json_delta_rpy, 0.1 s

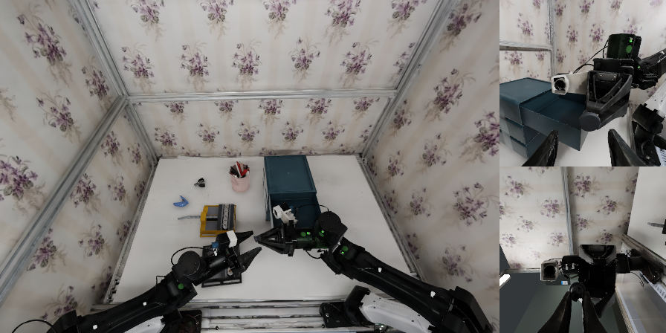R 154 -4 290, 4 100 -1, -4 0 -100, 10. L 157 20 267, 40 -91 12, -92 -40 5, 48. Camera -114 34 904, 66 -2 -75, -5 -100 -2

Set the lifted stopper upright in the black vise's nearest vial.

{"right": {"grip": 0.00}, "left": {"position": {"x": -0.6, "y": -0.2, "z": 0.6}, "rotation": {"roll": -0.2, "pitch": -0.1, "yaw": -0.3}, "grip": 0.54}}
